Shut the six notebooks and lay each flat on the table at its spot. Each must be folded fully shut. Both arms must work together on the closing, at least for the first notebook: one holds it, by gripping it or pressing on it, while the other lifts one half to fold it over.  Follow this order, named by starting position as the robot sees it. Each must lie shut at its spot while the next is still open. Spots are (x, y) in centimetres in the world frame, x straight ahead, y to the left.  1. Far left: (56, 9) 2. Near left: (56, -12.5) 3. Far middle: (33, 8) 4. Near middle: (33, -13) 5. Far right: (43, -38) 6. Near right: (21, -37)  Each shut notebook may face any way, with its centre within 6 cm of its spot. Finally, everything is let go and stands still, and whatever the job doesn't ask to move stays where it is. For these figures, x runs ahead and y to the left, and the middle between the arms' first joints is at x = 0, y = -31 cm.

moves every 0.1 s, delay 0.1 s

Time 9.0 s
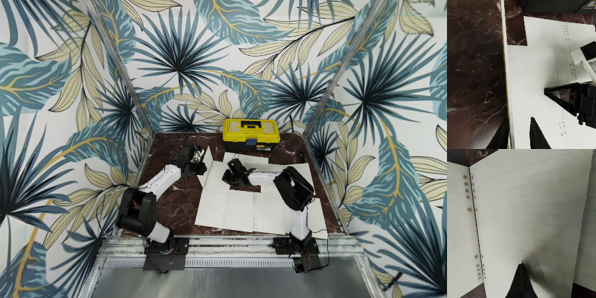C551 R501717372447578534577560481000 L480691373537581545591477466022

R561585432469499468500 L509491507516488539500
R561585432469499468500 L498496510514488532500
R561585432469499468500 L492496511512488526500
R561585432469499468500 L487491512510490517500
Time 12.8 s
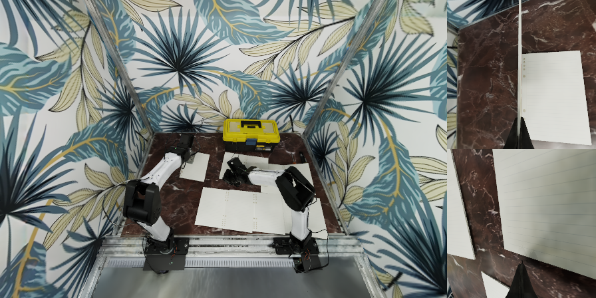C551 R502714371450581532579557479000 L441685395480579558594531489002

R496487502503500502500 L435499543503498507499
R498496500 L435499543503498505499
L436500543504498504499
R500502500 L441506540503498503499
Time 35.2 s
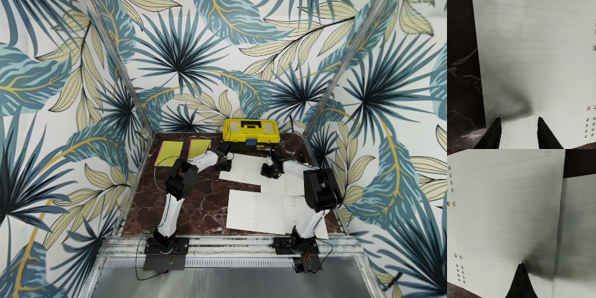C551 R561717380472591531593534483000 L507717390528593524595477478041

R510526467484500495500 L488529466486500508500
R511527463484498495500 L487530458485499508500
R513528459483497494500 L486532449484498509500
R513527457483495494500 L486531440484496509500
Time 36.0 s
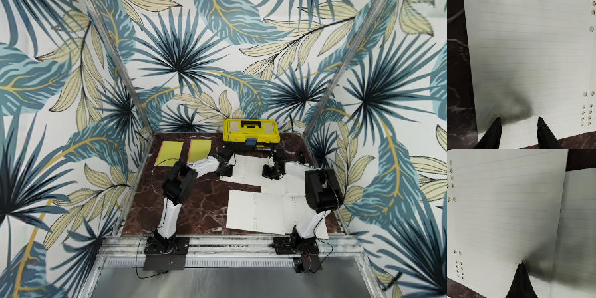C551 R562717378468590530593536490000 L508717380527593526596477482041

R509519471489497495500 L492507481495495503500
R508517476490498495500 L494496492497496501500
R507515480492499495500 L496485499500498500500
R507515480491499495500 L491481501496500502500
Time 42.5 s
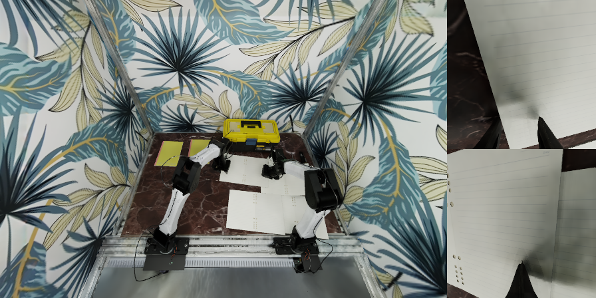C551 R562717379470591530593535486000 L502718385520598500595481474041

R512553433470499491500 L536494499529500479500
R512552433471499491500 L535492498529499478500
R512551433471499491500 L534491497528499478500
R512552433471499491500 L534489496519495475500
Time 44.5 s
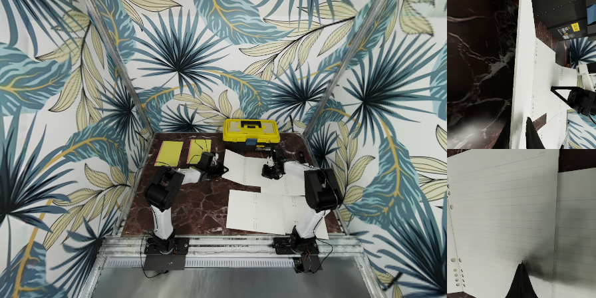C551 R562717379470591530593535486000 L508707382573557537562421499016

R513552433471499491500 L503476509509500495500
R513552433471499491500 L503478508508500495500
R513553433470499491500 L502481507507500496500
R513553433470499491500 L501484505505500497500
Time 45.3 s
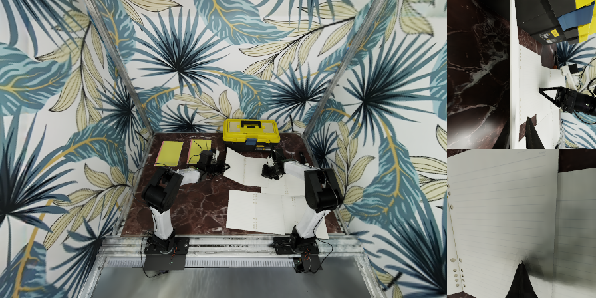C551 R562717379470591530593535486000 L509700384577549540557418492016

R513553433470499491500 L498502501
R513553433470499491500 L499502501
R513553433471499491500 L499502501
R513552433471499491500 L499502500
R513552433471499491500 L499502500
R513553433470499491500 L499502501
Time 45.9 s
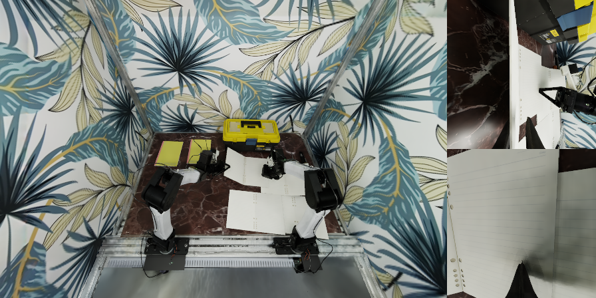C551 R562717379470591530593535486000 L509700384577549541557418491016

R513553433470499491500 L499502501
R513553433470500491500 L499502500
R513552433471499491500
R513552433471499491500
R513553433470499491500
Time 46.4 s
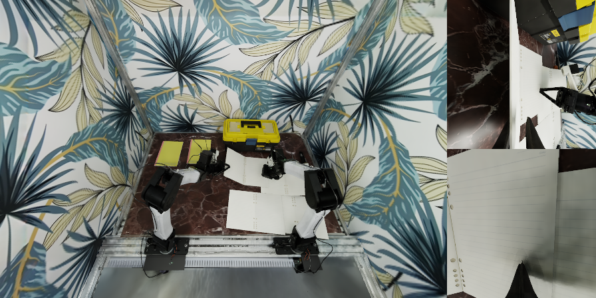C551 R562717379470591530593535486000 L509701384576550541558419492016

R513554432470499491500
R513553433470499491500
R511546440474500492500 L500500500500500500484
R510540447477500493500 L501500500500500500484
R506526466486500495500
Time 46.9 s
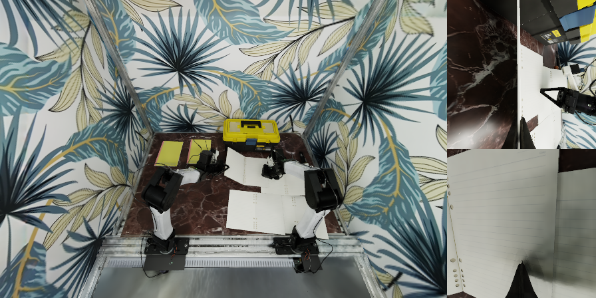C551 R562717379470591530593535486000 L509701384576551541558419493002

R503511485494500497500 L502499500
R501499492498500499500 L496499500
R499485502502500500500 L491499499501499499500
R500480501 L470498497501496501499
R501475501 L451497495501494502499
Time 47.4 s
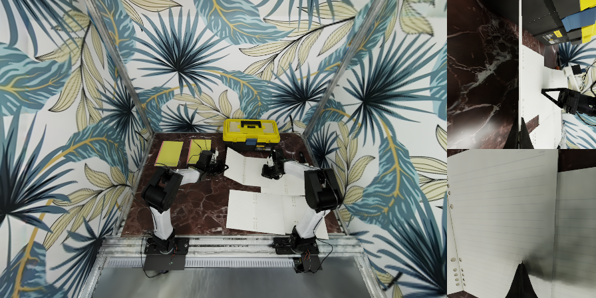C551 R561717379470591529593535486000 L507701384576551541558419493002

R501478500 L434491492501492505499
R501483498 L429486490502492508499
R502489497 L432480484502495512499
R502492497 L434477479501497516499
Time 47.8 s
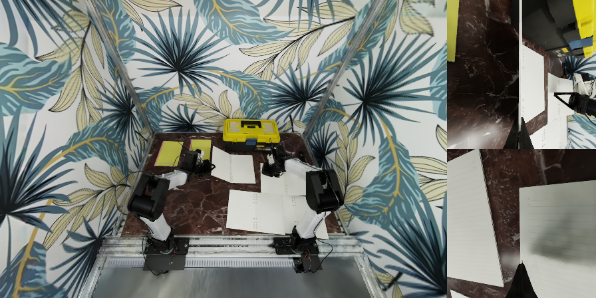C551 R561713380470591530593535487000 L486697384567554551563423499002

R502491498 L436479473499500524499
R502491499 L437482469497501530499
R501492499 L442483467496503537499
R501495500 L444486463496505542499
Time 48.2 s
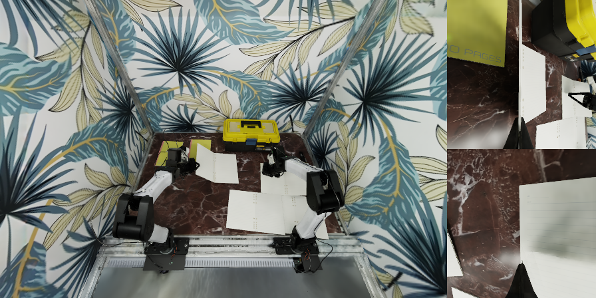C551 R561711379470590530592536487000 L463686378549567556581442499002

R501499499 L451493458496507546499
R502501499 L455499454496508548499
R501502499 L458504451497508549499
L462504451499510549499
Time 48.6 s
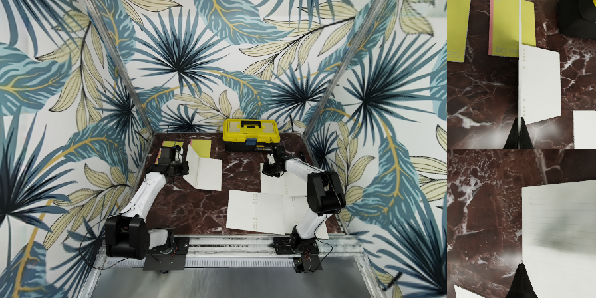C551 R561711379469590531592536487000 L451682368523580555597476494002

L456508449501510547499
L449515446501509545499
L437517451500506537499
L430514460500504529499
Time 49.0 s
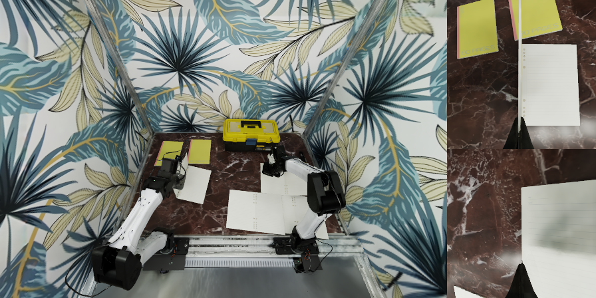C551 R561711379470590531593535487000 L439683351494581558596522480002

L427514481499499519499
L433517496498497512499
L451517516498496506499
L464516531500495502499
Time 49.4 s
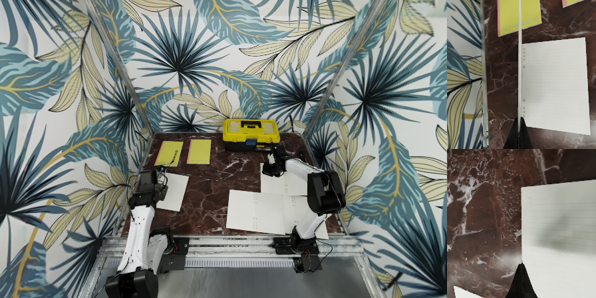C551 R561711379470590531593535487000 L414687344473580554593537492002

L480512537503494506499
L488507536506492510499
L502510521504492515514
L511515512504493519507
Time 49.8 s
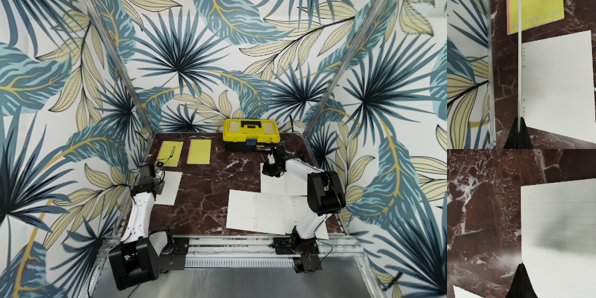C551 R561711379470590530593535487000 L411692355466578553589544492004

L514520504503493516517
L510521499503491512511
L509524499504490507521
L511528499504490505513
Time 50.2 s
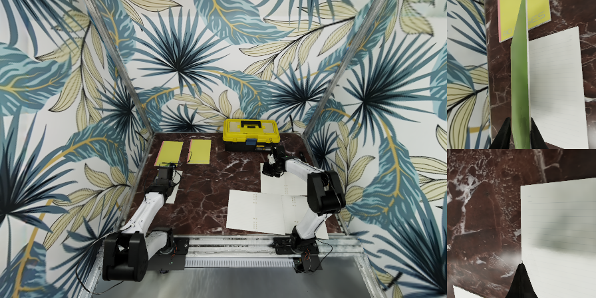C551 R561711379470590530593535487000 L419698356458573554583555491024

L513534498503492503512
L512535498503492502506
L511528499504492501500
L512522500505493501500
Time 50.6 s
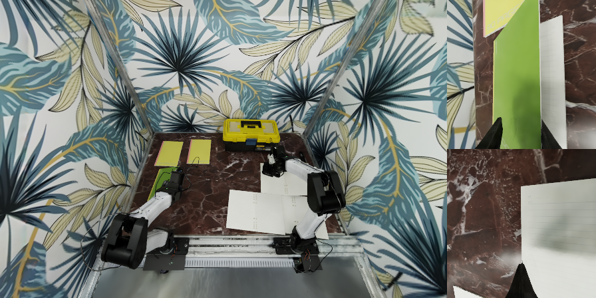C551 R561711379470590530593535487000 L425709355455572553582557491039

L512504500505493499500
L511491499504494497500
L505479497503494495500
L500471497502494493500
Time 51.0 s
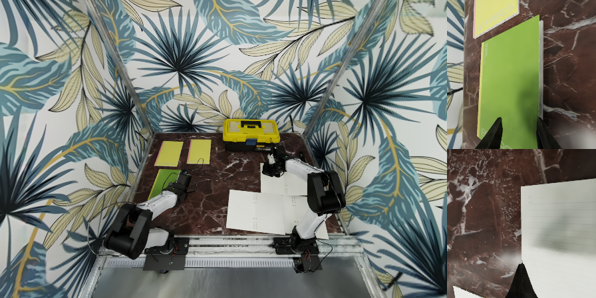C551 R561711379470590530593535487000 L430710356457572554584555494039

L498480495500495495500
L497495492497497497500
L496507489494497499500
L496508490494497500500
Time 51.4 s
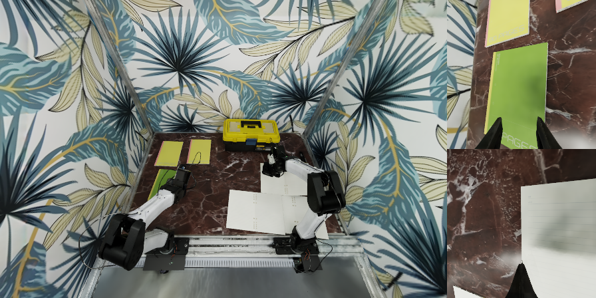C551 R561711379470590530593535487000 L431702358459571557586550499039

L497507492496497500500
L497505494497497500500
L498504495498498500500
L498503497
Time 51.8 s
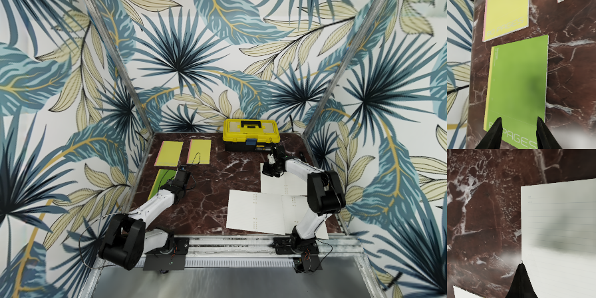C551 R561711379470590530593535487000 L431704356459573554586550498039

L499502498
hold
hold
hold
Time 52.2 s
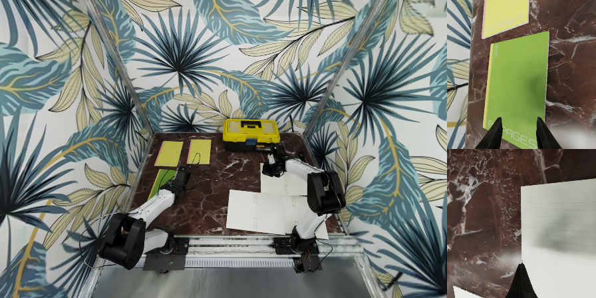C551 R561711379470590530593535487000 L431704355458574553587550499039

hold
R502498494 L507499499498500499500
R503496488498499500500 L515498497497501498500
R507492469496497501500 L537496493492501493508
R511487455494496502500 L556494489489502489508
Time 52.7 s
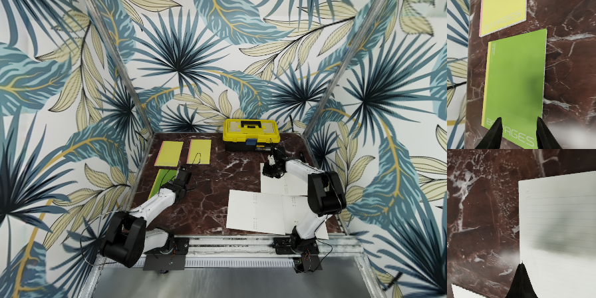C551 R562711376470591529593535486000 L435704355460576551587549496043

R515490437491494502500 L572496483484501486511
R517494429489493503500 L576501475480499484508
R517504424487492504500 L577508470477498484511
R515511422486491504500 L576511467476498484507
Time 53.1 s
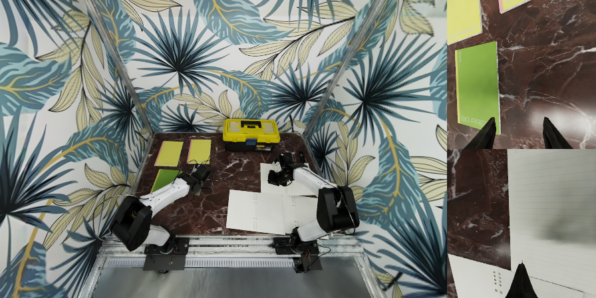C551 R567708357468592522593535488000 L461702353475587542593534485057

R511516431487491505500 L577514467476498484510
R508518440488491505500 L578515467476498484507
R505517459491493504500 L579517468476499483510
R502515472494494503500 L580518469476499483507
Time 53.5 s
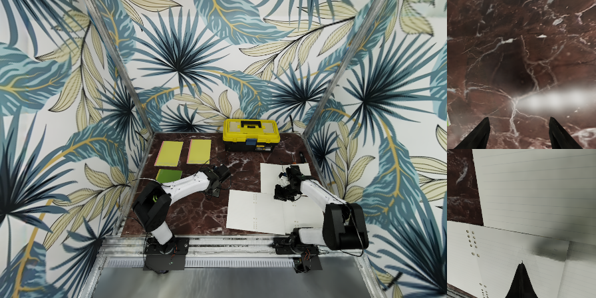C551 R571714338466594509593535489000 L488706347491597523597514479069

R500509484496496502500 L575520471478500484509
R500505491497497502500 L571520473479500486506
R500502496 L552520477483500489500
R500501497 L537518483488500491500
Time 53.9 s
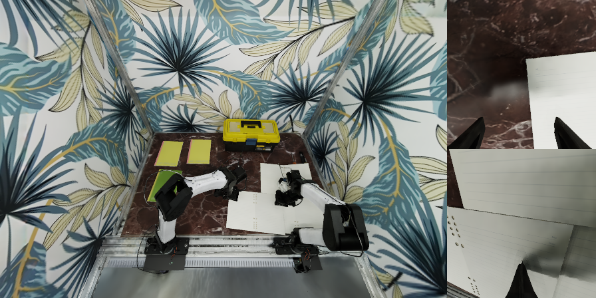C551 R571717334466594506593535491000 L510713341505600504597496477078

R500501496 L519515487492500494500
R500501496 L511512492495501496500
R500501496 L506511493497501499500
R500501496 L502512492497501500500
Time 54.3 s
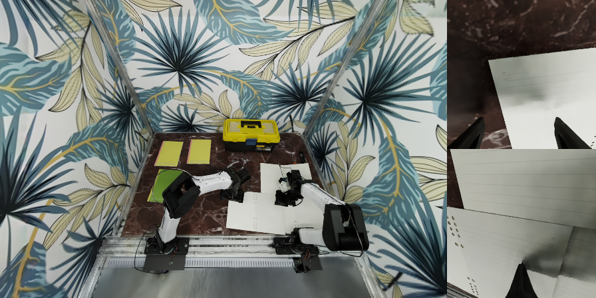C551 R572717335466594506593535491000 L514717339510600500597491478078

R499501496 L499511492497501501500
R498501497 L498510491497502502500
R498500497 L498509491497502502500
R499500497 L498509491497502502500
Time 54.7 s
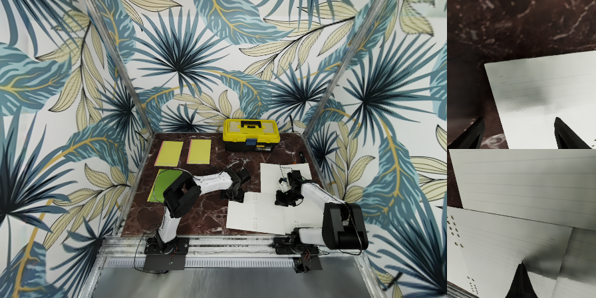C551 R572717334464593505593536491000 L514717339510600500597490479078

R500500498 L498508491497502501500
L498507491497502501500
L498506492497502501500
L500504495
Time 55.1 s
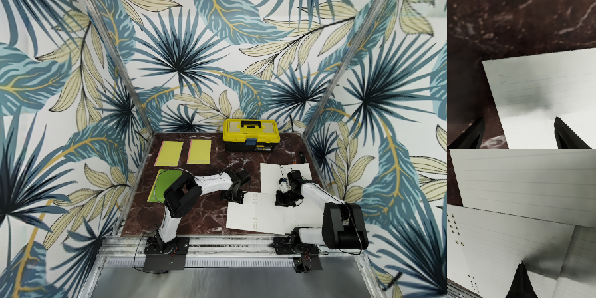C551 R571717334464593504593536491000 L514719339509600499597491478078

L500503496
L500503496
R501503497499500498500 L502503495
R503507493497500497500 L503502495
R505513486494500495500 L508502496499501499500
R508518481492500493500 L512501496
R509519480492500492500 L515501497499501497500
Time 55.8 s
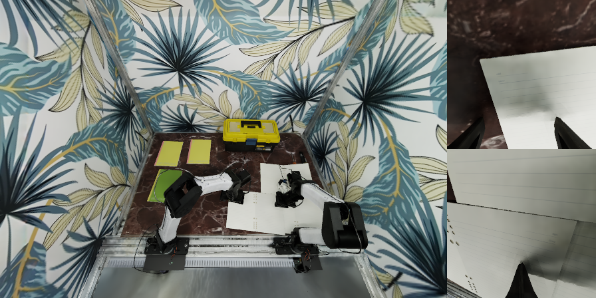C551 R571718333464593503593536491000 L514719338509600499597491477078

R510521477490500492500 L517500499499501496500
R510521477490500492500 L518500500499501495500
R510520478491500492500 L519500501499501494500
R510519479491500492500 L523499501500501492500
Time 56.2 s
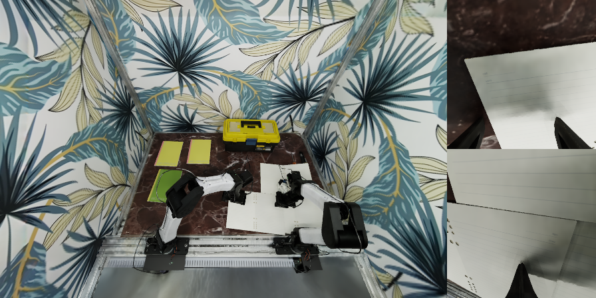C551 R571718333464593503593536491000 L517719337510600498597490476078

R510519479491500492500 L526498502500501491500
R510520479491500492500 L533495504503502487500
R510519480492500492500 L542492506505502483500
R510519480492500492500 L542491505513501480500
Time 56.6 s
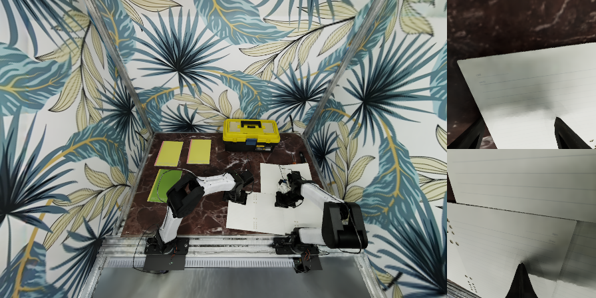C551 R571718333464593503593536491000 L518719337510599498597490477079

R510519479492500492500 L543489504521500476500
R510519479491500492500 L542487503528499474500
R510519479491500492500 L542485502530498473500
R510520479491500492500 L541484502529496472500
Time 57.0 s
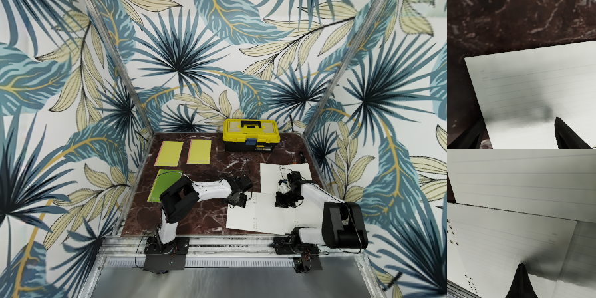C551 R571718333464593503593536491000 L518718337517596521596489475079

R510519479491500492500 L541481502527495471500
R510519479491500492500 L540477503517491467500
R510519480492500492500 L540473504508488464500
R510519480492500492500 L536466503501488463500
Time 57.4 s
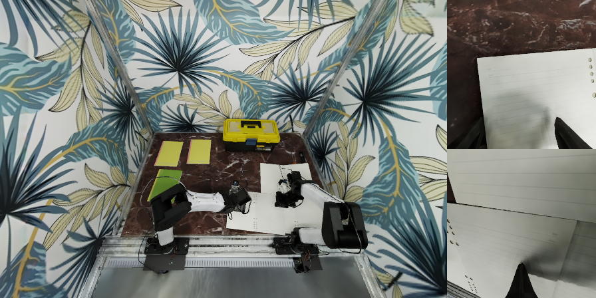C551 R571718333464593503593536491000 L518717337526586544596482480079

R510519479491500492500 L533461502497489465500
R510519479491500492500 L527453500496493469500
R510519479491500492500 L521446498496497473500
R510519480492500492500 L520440498498501474486
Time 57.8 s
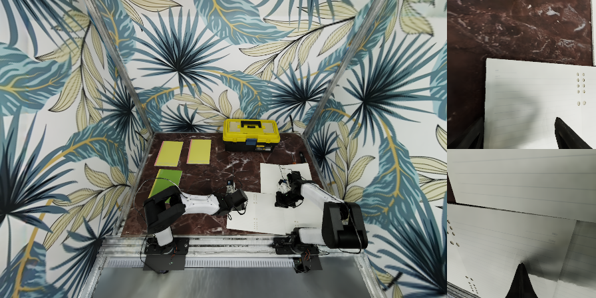C551 R571718333464593503593536491000 L518712337534583545594466492079

R510519480492500492500 L520441498498504476486
R510519479491500492500 L527447498499505481475
R510519479491500492500 L534451498500505487482
R510519479491500492500 L539456500502503495472
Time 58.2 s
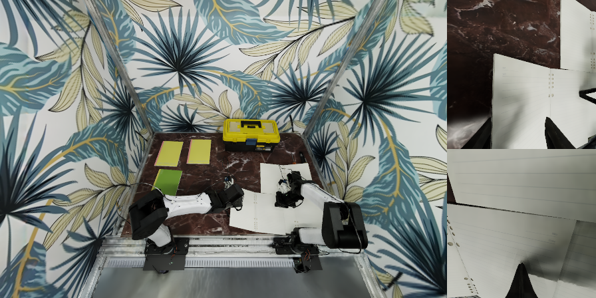C551 R571718333464593503593536491000 L521700337546578542588453491049

R510519480492500492500 L538463500504501503481
R510519480492500492500 L530480500503500510477
R510519479491500492500 L518491501503498515486
R510519479491500492500 L505496503503497512492
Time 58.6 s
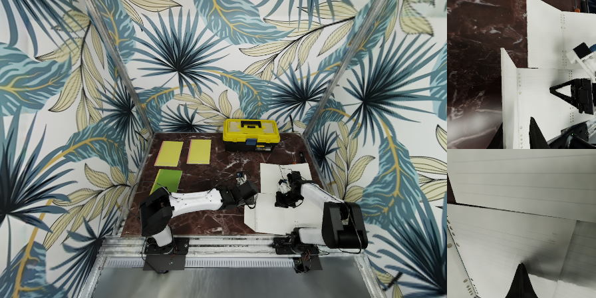C551 R571718333464593503593536491000 L535692335544579541589457487017

R510519479491500492500 L497495504503496508500
R510519480492500492500 L493494505503497504500
R510519480492500492500 L496491507503497501500
R510519479491500492500 L500489507504498499500
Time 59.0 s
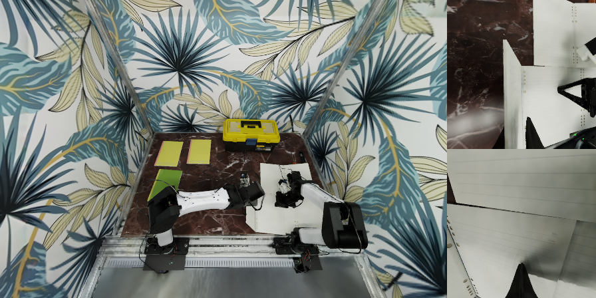C551 R571718333464593503593536491000 L534694334538583542593464488016

R510519479491500492500 L501489507504498499500
R510519479491500492500 L502489506503498498500
R510519480492500492500 L502491505503499498500
R510519480492500492500 L501495503
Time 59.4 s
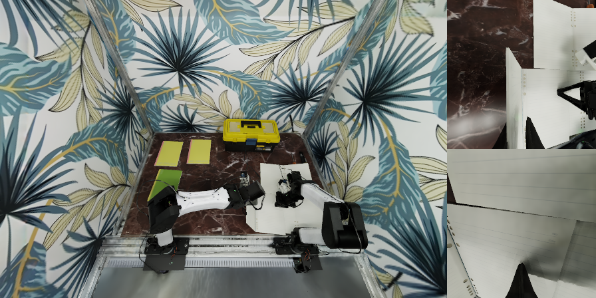C551 R571718333464593503593536491000 L534692336537582544593464488016

R510519480492500492500 L500497501
R510519479491500492500 L501497501
R510519479491500492500 L501497500
R510519479491500492500 L501497500
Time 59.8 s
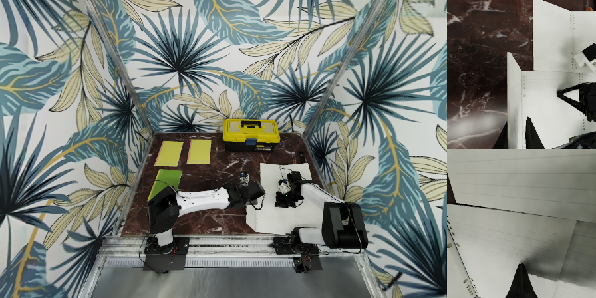C551 R571718333464593503593536491000 L534692336537581545593464488016

R510519480492500492500 L501497500
R510519480492500492500 L501497500
R510519480492500492500 L501498500
R510519479491500492500 L500498500
R510519479491500492500
R510519479491500492500
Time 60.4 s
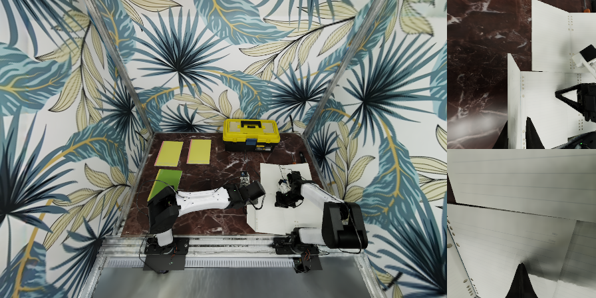C551 R571718333464593503593536491000 L535691336538581546592463488016

R510519479491500492500
R510519479491500492500 L499502499
R510519480492500492500 L499502499
R510519480492500492500 L499503499
R510519480492500492500 L499503499
R510519479491500492500 L499503499
R509516483493500493500 L499502499499500501484
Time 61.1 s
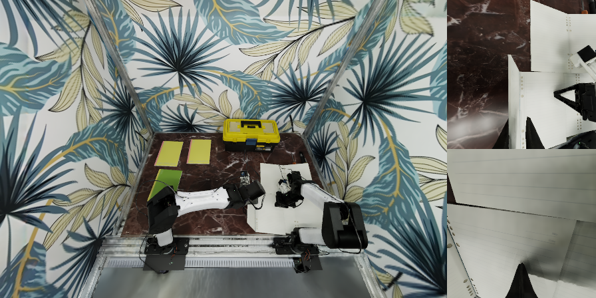C551 R571718333464593503593536491000 L535691336538580546592463488016

R507512487495500494500 L499502499499500501484
R503502494498501497500
R500494500501501499500 L500501499
R499485502 L488498499
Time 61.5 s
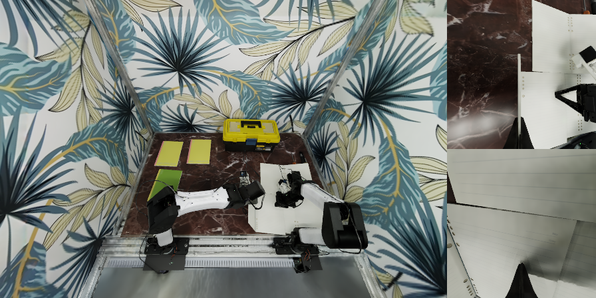C551 R571718332464593503593536490000 L534691336537581546592464489002

R499476504502501499500 L476496499500502501500
R499475506503501499500 L454489500501502505499
R499479506503501499500 L439481503502502508499
R499488502 L430478508503502517499
